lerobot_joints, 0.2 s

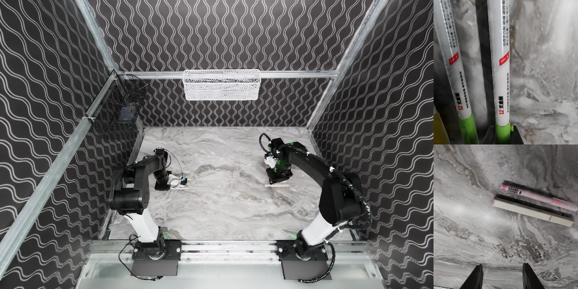R joints 16 95 71 -67 0 -1, 280 -227 107, -2 0 -100, 29 -96 -1, 36. L joints 2 102 57 -46 0 93, 287 319 21, -2 1 -100, -100 1 2, 14. Camera -135 48 899, 63 1 -77, 0 -100 -1
{"right_j1.pos": 15.9, "right_j2.pos": 95.3, "right_j3.pos": 71.4, "right_j4.pos": -66.7, "right_j5.pos": 0.3, "right_j6.pos": -1.5, "right_grip.pos": 39, "left_j1.pos": 2.0, "left_j2.pos": 101.5, "left_j3.pos": 56.9, "left_j4.pos": -45.7, "left_j5.pos": 0.3, "left_j6.pos": 93.1, "left_grip.pos": 15}

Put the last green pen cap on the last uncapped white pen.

{"right_j1.pos": 15.9, "right_j2.pos": 95.3, "right_j3.pos": 71.4, "right_j4.pos": -66.7, "right_j5.pos": 0.3, "right_j6.pos": -1.5, "right_grip.pos": 39, "left_j1.pos": 1.9, "left_j2.pos": 102.4, "left_j3.pos": 56.4, "left_j4.pos": -43.6, "left_j5.pos": 0.5, "left_j6.pos": 93.0, "left_grip.pos": 0}
